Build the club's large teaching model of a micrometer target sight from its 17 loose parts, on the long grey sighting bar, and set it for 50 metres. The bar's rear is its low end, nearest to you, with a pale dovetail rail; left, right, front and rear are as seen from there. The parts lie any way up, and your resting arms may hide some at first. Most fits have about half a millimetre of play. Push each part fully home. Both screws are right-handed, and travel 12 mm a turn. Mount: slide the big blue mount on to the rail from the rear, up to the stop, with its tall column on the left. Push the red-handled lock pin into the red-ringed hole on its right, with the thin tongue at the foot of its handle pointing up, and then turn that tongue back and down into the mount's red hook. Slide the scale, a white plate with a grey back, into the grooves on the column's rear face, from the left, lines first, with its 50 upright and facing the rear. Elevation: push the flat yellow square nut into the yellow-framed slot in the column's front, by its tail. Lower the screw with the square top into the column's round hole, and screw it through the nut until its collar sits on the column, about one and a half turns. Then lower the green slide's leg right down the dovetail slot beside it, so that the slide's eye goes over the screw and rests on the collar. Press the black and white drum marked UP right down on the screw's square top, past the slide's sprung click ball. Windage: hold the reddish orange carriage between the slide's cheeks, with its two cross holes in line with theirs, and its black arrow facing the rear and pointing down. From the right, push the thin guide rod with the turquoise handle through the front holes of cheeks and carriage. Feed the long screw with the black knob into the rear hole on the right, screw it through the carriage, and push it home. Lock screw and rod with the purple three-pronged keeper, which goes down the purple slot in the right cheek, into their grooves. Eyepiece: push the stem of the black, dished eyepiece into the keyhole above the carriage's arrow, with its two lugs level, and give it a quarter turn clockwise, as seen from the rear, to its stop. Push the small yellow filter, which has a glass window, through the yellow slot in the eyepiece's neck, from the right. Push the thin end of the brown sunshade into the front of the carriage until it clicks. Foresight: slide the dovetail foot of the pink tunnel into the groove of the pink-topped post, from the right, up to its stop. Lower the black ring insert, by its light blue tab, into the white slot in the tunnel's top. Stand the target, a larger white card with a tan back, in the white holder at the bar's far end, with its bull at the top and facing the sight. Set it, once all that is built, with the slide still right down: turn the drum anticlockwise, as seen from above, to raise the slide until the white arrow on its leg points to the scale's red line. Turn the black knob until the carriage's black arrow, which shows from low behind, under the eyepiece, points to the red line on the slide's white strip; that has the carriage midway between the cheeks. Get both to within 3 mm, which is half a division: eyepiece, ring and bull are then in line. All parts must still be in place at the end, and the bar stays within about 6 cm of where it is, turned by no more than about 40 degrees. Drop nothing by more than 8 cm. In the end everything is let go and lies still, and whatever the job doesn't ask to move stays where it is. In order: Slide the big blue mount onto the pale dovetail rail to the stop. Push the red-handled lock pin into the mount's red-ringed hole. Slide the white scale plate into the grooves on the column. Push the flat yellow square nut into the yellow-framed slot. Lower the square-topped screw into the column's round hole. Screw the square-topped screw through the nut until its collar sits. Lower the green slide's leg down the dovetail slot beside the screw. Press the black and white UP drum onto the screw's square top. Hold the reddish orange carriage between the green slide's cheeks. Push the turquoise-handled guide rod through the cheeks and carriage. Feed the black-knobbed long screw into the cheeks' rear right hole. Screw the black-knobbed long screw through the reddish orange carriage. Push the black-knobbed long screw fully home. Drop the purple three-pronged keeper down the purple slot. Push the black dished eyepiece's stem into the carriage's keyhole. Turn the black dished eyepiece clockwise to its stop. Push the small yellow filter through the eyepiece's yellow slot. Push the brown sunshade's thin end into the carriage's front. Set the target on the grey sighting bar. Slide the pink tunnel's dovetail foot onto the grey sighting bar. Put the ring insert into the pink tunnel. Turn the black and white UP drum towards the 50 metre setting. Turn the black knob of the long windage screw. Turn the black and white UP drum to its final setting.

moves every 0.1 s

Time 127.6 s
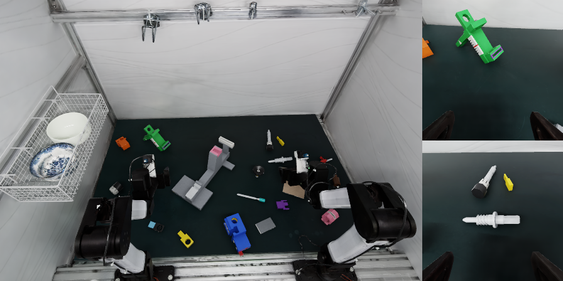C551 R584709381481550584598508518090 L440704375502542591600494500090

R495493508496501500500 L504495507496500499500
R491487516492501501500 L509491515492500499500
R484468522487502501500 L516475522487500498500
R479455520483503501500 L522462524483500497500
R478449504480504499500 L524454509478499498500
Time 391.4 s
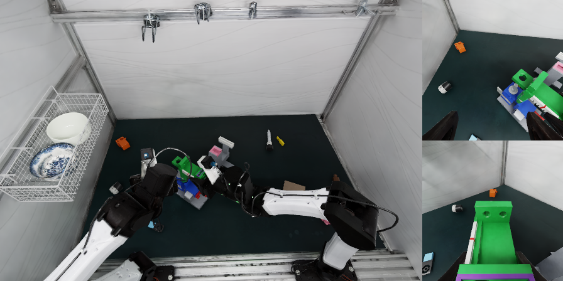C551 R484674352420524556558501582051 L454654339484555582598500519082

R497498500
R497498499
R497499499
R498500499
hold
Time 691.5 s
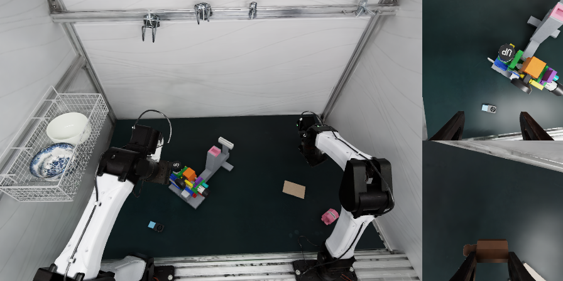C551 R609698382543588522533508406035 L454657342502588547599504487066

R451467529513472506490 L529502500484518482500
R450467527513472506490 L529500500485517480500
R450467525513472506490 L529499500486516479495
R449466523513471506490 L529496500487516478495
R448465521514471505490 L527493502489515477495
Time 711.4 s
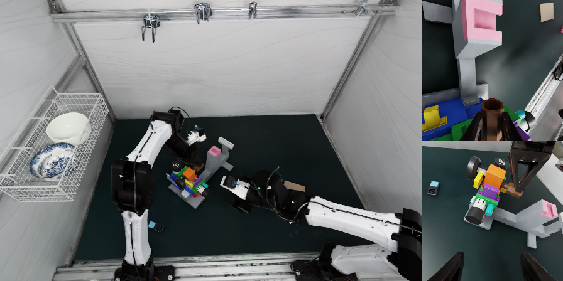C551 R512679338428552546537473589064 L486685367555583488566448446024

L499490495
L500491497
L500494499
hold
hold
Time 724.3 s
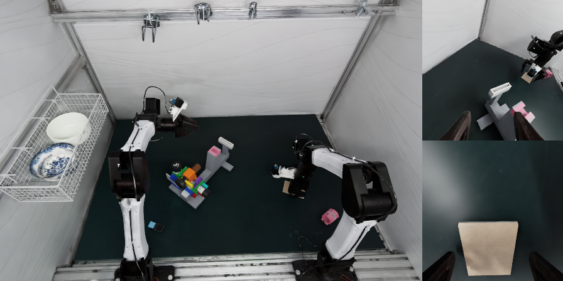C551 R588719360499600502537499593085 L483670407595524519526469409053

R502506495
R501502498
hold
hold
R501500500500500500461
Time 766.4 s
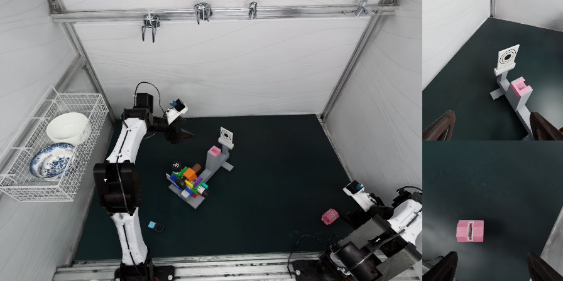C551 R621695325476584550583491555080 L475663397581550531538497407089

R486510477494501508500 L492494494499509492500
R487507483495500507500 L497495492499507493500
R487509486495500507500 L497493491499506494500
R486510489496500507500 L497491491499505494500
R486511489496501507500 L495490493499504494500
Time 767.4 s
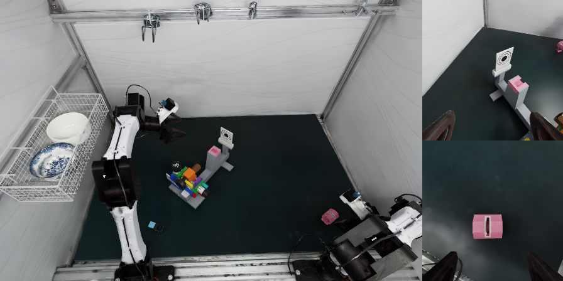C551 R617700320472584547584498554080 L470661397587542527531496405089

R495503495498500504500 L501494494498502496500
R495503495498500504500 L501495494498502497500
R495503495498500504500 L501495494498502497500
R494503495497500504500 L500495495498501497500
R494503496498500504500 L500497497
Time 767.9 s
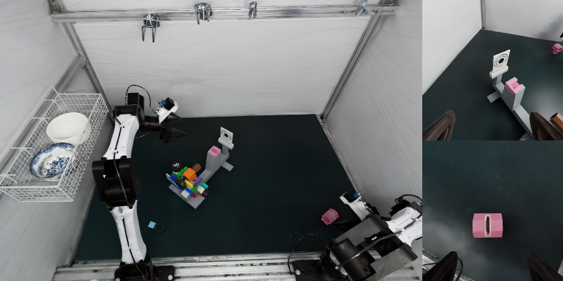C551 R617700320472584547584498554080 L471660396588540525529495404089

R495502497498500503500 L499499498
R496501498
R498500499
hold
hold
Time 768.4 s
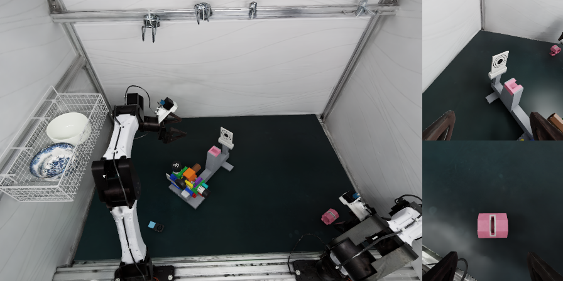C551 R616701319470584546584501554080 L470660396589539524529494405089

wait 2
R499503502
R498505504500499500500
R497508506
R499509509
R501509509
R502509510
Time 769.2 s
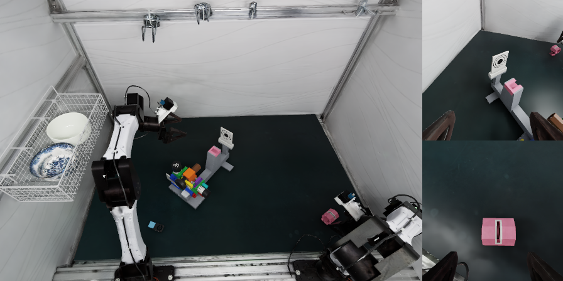C551 R613704320467584544583503555080 L470660396589539524529494405089

R503509511
R502509511
R504506509502501498500
R504505509502501498500
R504505509502501498500
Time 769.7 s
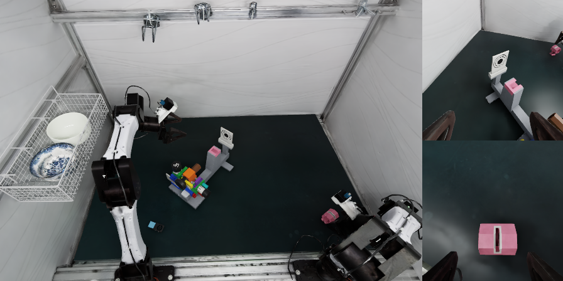C551 R612707322468584544583503555080 L470660396589539524529494404089

R503506508
R502507508
R502507509
R503505508
R504502507502500498500
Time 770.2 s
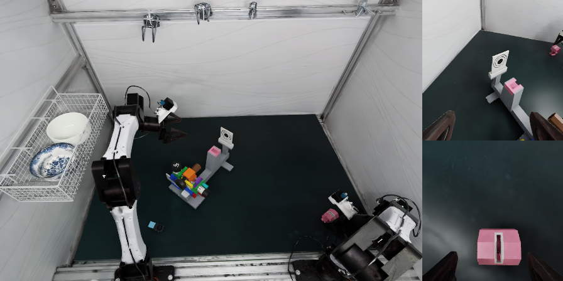C551 R611709323468584544583503555080 L470660396589539524529494404089

R505500506502500498500
R504500506
R504500505
R504500505
R503499504
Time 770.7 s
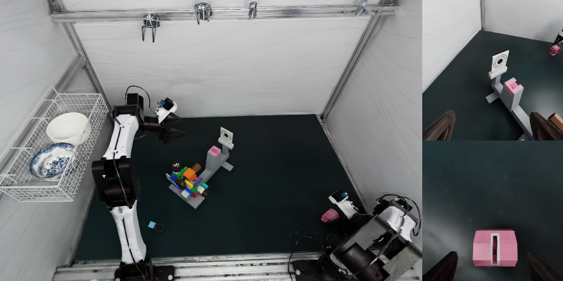C551 R612709324469584544583502555080 L470660396589539524529494405089

R502499503
R501499502
hold
hold
R500499501501500500460
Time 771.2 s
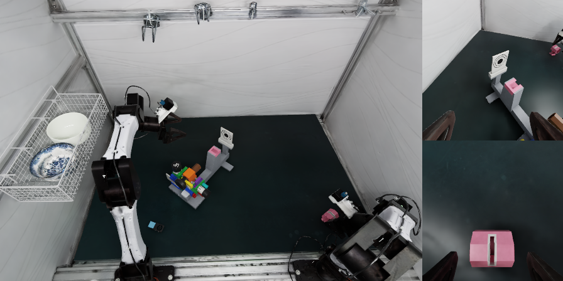C551 R613709324469584545583501555070 L470660396589539524529494405089

R500499501501500500460
R500499501501500500470
R499499501501500500487
R499499501501500500487
R499499501501500500487
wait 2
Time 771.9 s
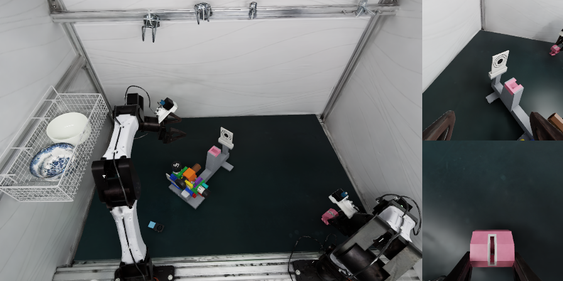C551 R613709324470584545583501555044 L470660396589539524529494405089

hold
hold
hold
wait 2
R501489499
R503478498
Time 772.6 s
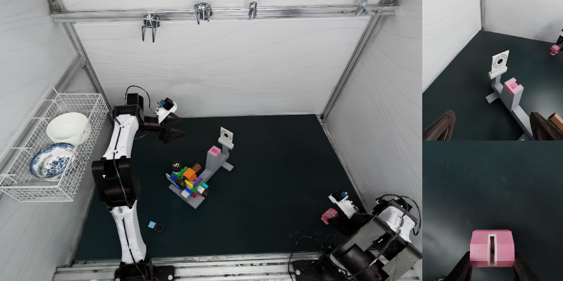C551 R612708324469584545583501555044 L470660396589539524529494405089

R504461502499499499490
R505449507497498499490
R499455517495496499490
R493467524491495500490
R490480526488496501490
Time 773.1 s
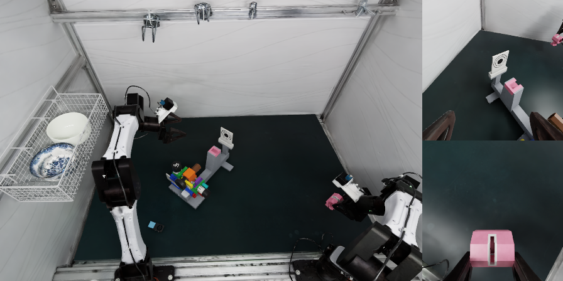C551 R612692333468584544578498562044 L470660396589539524529494405089

R492486529488498500490
R494488531490500497490
R494489533491501496490
R492490534493501495490
R491490536495502494490
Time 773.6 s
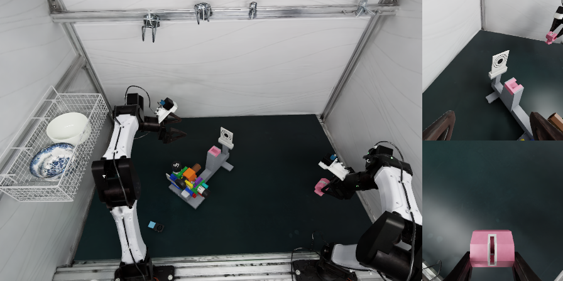C551 R604687345464587533573505568044 L470660396589539524529494405089

R488491536496502494490
R486492537498502493490
R485493538499502493490
R484493537500502493490
R482493537501503494490
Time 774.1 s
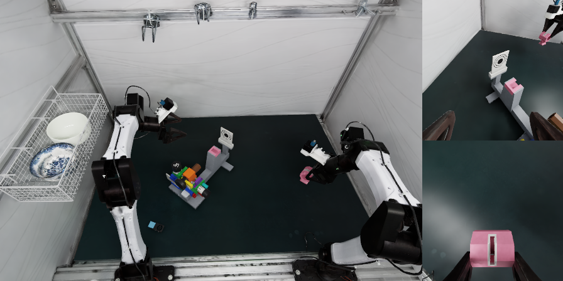C551 R591684357464590526569506572044 L470660396589540524529494405089

R480492536502503494490
R478493535502503494490
R476493535503503495490
R475493534503503495490
R474493533504503495490
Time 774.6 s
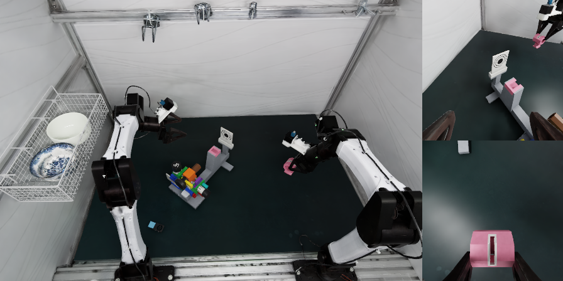C551 R576682366465590524566506575044 L470660396589540524529494405089

R472493532505503496490
R470494530505503496490
R469494530505503497490
R468493529506503497490
R467493528506503498490
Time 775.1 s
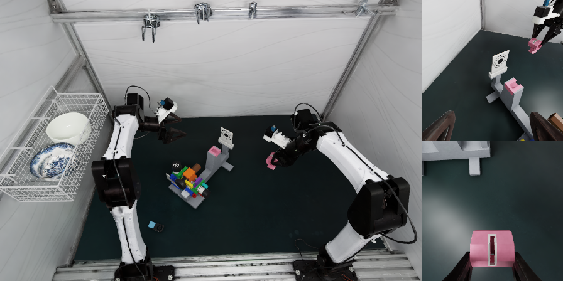C551 R560681371464590523564506577044 L470660396589540524529494405089

R466493526507503498490
R464493525507503498490
R463494524507504498490
R463494524507504499490
R462494523508504500490
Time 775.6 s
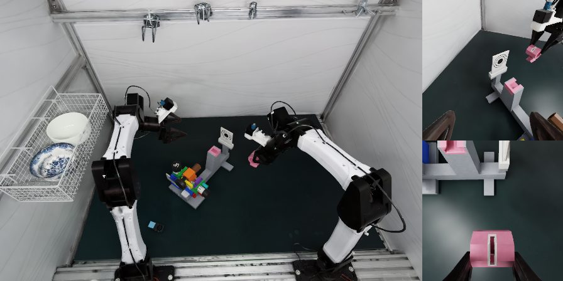C551 R544680373462590523562506578044 L470660396589540524529494405089

R462493522508504500490
R463493521508504500490
R465492521508504501490
R467493520508504501490
R471494520508504501490
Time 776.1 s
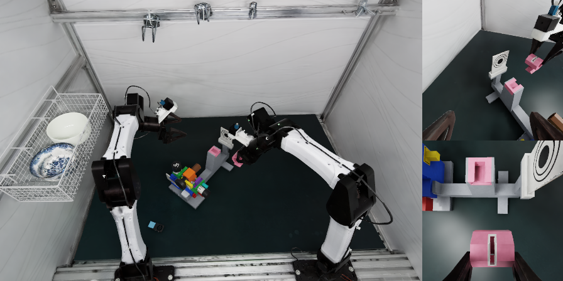C551 R528679373460588524561506579044 L470660396589540524529494405089

R473494519508504501490
R482494520508504500490
R485494520508504500490
R486494521508504500490
R485494520508504501490
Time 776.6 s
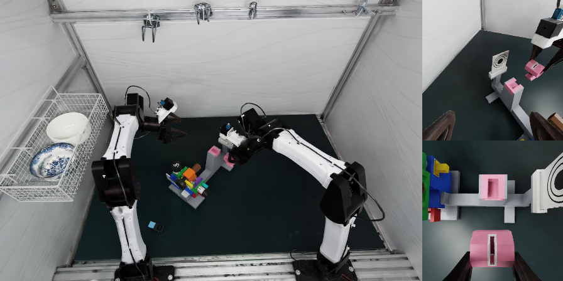C551 R519679373458587525561507579044 L470660396589540524529494405089

R486495520508503501490
R488495520508503500490
R489494522508503500490
R489494522508503500490
R489495521508503501490
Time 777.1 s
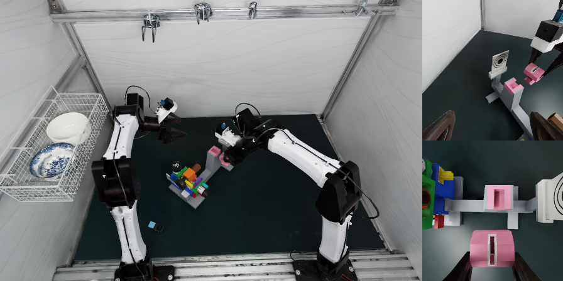C551 R515679373457587525561507579044 L470660396589540524529494405089

R489495520508503500490
R492495520508503500490
R494495520508503500490
R497495520508503500490
R497495520508503500490
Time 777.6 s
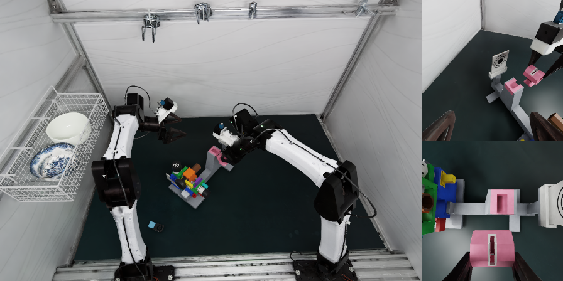C551 R513679374457586526560507579044 L470660396589540524529494405089

R497495519508503500490
R498495519507503500490
R498496516506503500490
R499496512505502500490
R500498507503502500490
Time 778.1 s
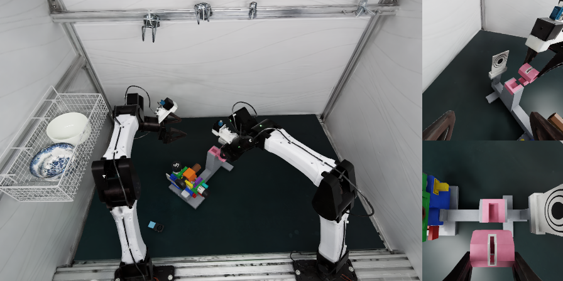C551 R512678378457585531562502578044 L470660396589540524529494405089

R501499503
hold
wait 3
R498500500
R496500502
R495500503500499500490
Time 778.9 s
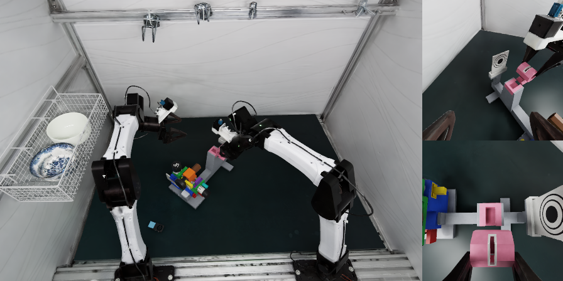C551 R511677380457584534563501577044 L470660396589540524529494405089

R495501502
R496503500
R495502500
R496502499
R497501498
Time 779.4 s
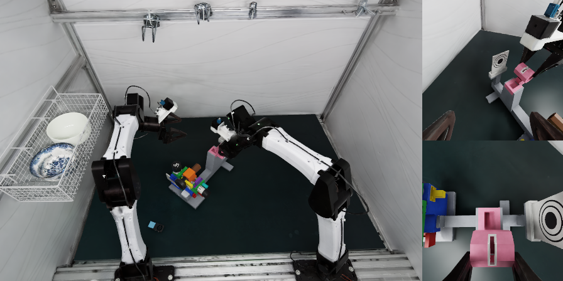C551 R510677381457584534563501577044 L470660396589540524529494405089

R497501498
R497502498
R497501497
R497501497
R498501498
R498501498
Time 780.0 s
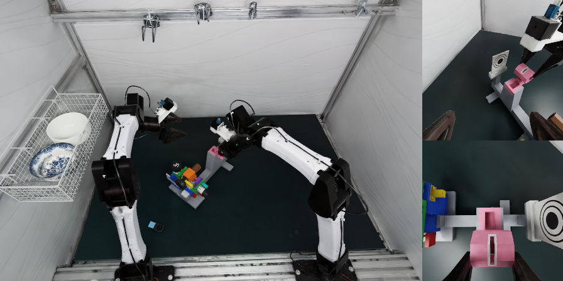C551 R510678381458584533563501578044 L470660396589540524529494405089

R498501498
hold
hold
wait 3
R500499501
R499500502500499501490
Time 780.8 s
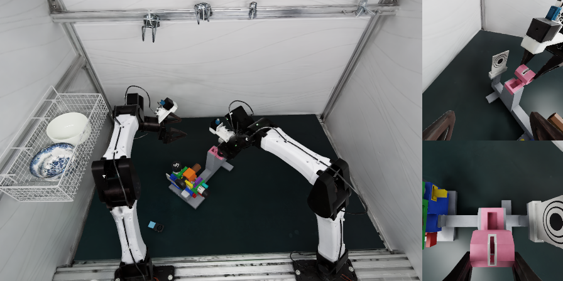C551 R509678380458584533563501578044 L470660396589540524529494405089

R497499504
R495499505501500501490
R494498506
R494498506501500502490
R492497507
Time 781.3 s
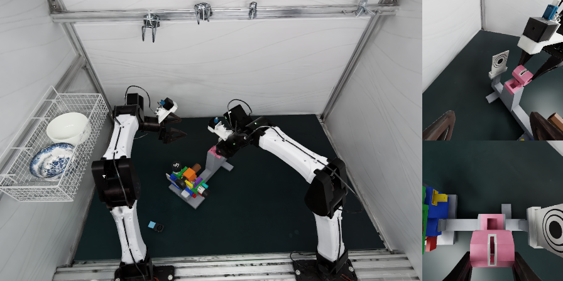C551 R508678382456584533562501578044 L470660396589540524529494405089

R491496507502500502490
R493496506
R494496505
R493496506
R491496507
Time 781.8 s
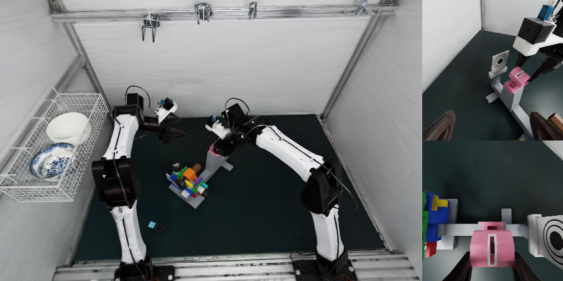C551 R505677384455583533562502579044 L470660396589540524529494405089

R492496507
R493496506
R495496504
R495496504
R496497504
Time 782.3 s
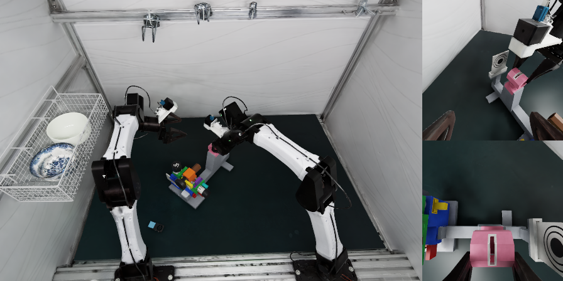C551 R504677385456584533562502579044 L470660396589540524529494405089

R496497504
R496497504
R496497504
R496497504
R496497504
R496497504
R496497504
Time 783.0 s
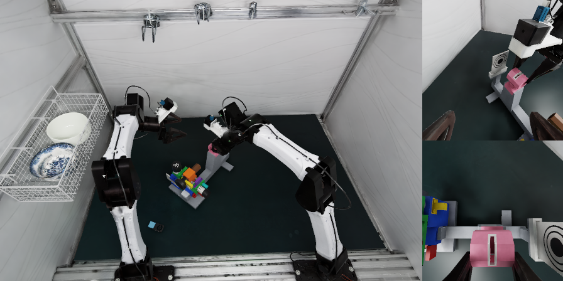C551 R504677385456584533562502578044 L470660396589540524529494405089

R496497504
R496497504
R496497504
R499499502501500501490 L498502498496498501500
R501501500499500500490 L496505497493496502500
R501501500499500500528 L492508494487492502500
R501501500500500500528 L489511492482488503500
R503503498498500499520 L488512490479485503500
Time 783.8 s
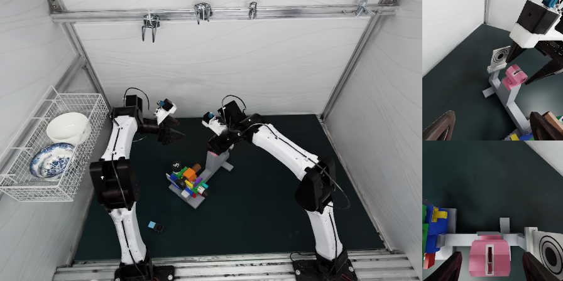C551 R501675387453581537562500578070 L469662394587543525534485407089

R509509490495500496500 L487511491478484504500
R516505485493500495500 L488511490478484504494
R521500482492501494500 L488511491478483504494
R528491478493500495500 L488513487476482503494
R535480474494499496500 L488512486476482503500
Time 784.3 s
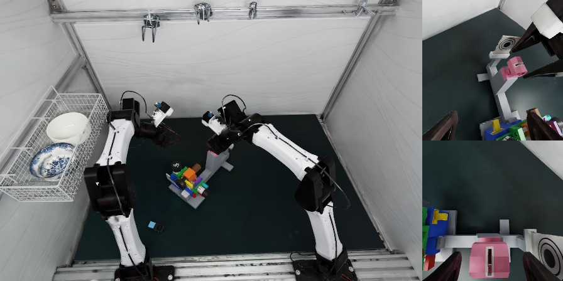C551 R501674388453580538562500578071 L465665388579554529553462424082

R544471472499495500500 L488511485478482503500
R551466470503491503500 L489510485479483503500
R548471475505491503500 L491509488483486503500
R543475478509489505500 L490509487482486503495
R539484476512486505500 L489511484481484503495
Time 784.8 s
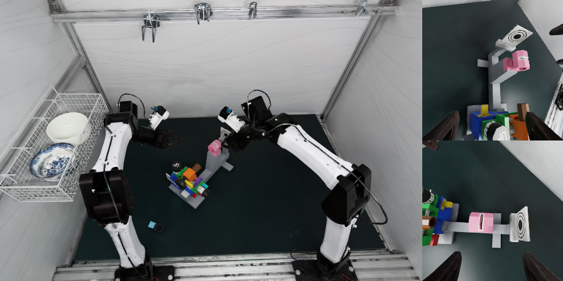C551 R516663382445573541557496582071 L461667383572563530567449445078

R541493469514484505500 L488513480479482503500
R542491469517483506500 L488513478478481503500
R538489468520483506500 L488512478478480503500
R534490467521483505500 L488513477478480504500
R526495469518486504500 L487514475478480504494
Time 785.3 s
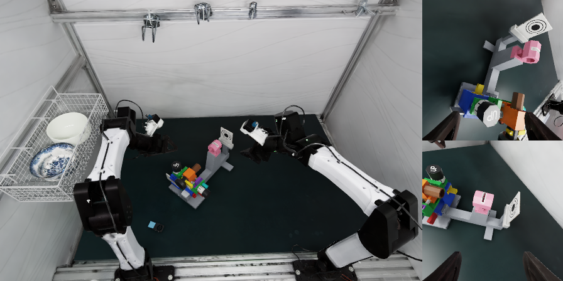C551 R531661373433558547545481587071 L458670373564572528577442475076

R520499473514488502500 L487514475478479504494
R511501480508491501500 L486515474479479504495
R507503485503494500500 L486516473479479505500
R506506487499496499500 L485517473479478505500
R508509487497497498500 L485518473479478505500
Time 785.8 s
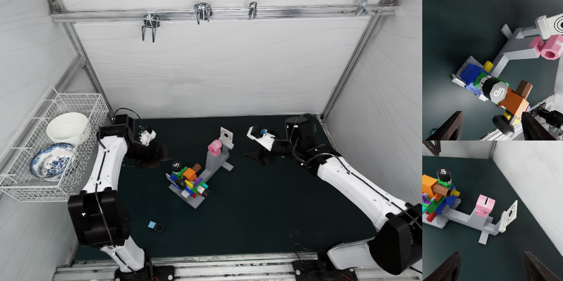C551 R533658371428549549539471587071 L455673364555580525581442505070

R509510486496498498500 L484519472480478505495
R509511486495499498500 L484519472480478505495
R508510488495499498500 L484519472481479506500
R505508490495499498500 L485518474482479506500
R503508494496499498500 L485519473482479506500
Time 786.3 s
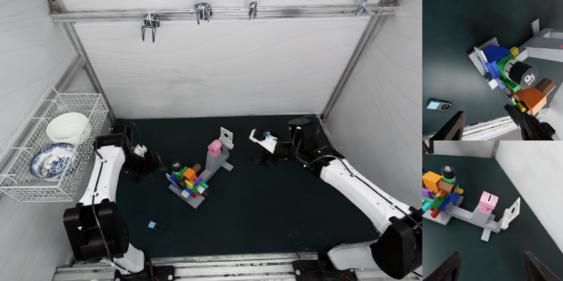C551 R534659368427550547538471588071 L451678353546587520579450537066

R502507496497500499500 L484520473482479506500
R501504498 L484521473483479506494
R501502499 L484522473483479506494
L484522473483480507500
R500498501 L483522473484480507500
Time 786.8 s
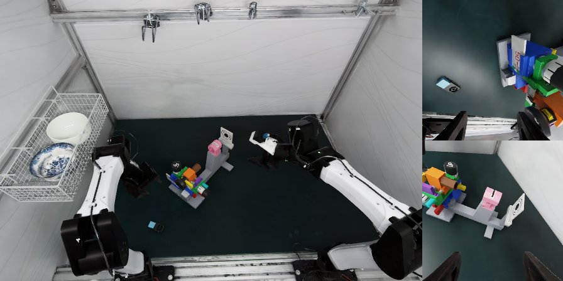C551 R535661367428552546537474589071 L446685342536592513567464565060

L483523473484479507500
L483524472484479508500
L484525474485480508500
L484526476486480508500
L484527477486481508500
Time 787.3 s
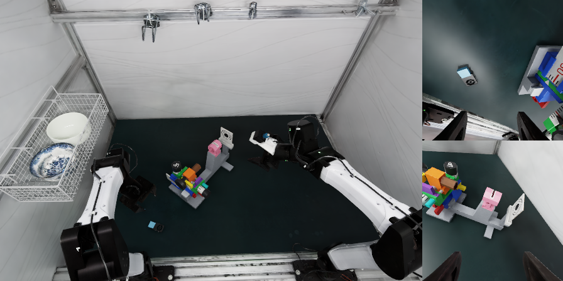C551 R535661367428552546537473589071 L442694331528596505551480584060

L484527478487481508500
L486527480488483508500
L487526482490485507500
L489523486492488507500
L490519489493490506500
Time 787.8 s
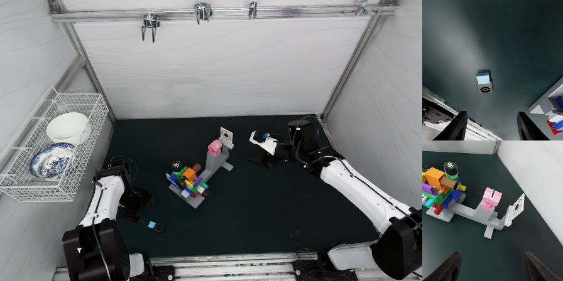C551 R535661367428552546537473589071 L439702324523597499536492593060

L492516492494493505500
L493514494495495504500
L495514494495496504500
L496513494495497503500
L496514494495497503500
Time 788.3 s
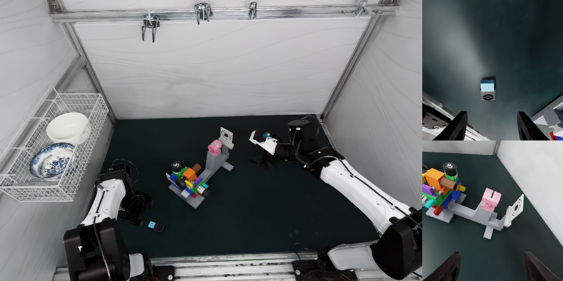C551 R535661367428552546537473589071 L438706323521598499531495595060

L496514494495498503500
L497512493495498503500
L497509494495499502500
L497507494495499502500
L497506495495499502500
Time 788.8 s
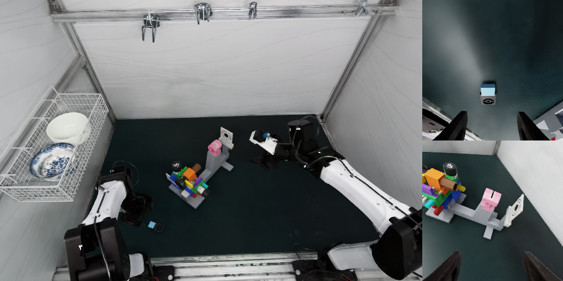C551 R535661367428552546537473589071 L438708323520598499530495595060

L497506494495499502500
L497506494494500502500
L498505494495500501500
L499504495496500501500
L500501496
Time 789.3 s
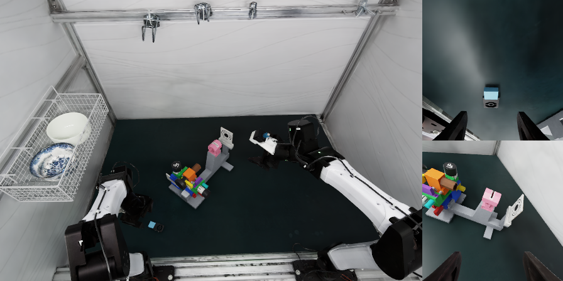C551 R535661367428552546537473589071 L437709322519598496529498596060

L500500497
L501500497
L501500498
hold
hold
